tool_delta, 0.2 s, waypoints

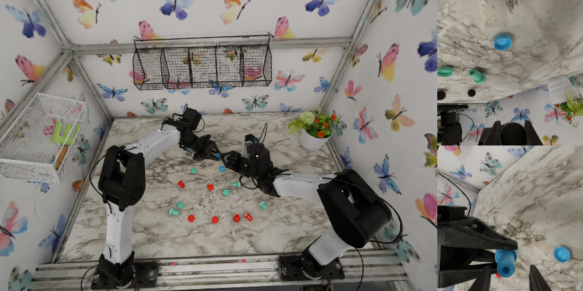R 22 671 468, -65 41 64, 63 76 15, 38. L -15 687 490, 70 71 -2, 27 -24 93, 25. Camera 808, -1 78 62, 100 1 0

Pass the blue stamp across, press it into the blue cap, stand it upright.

R499496512501501499499 L500500500500500500475
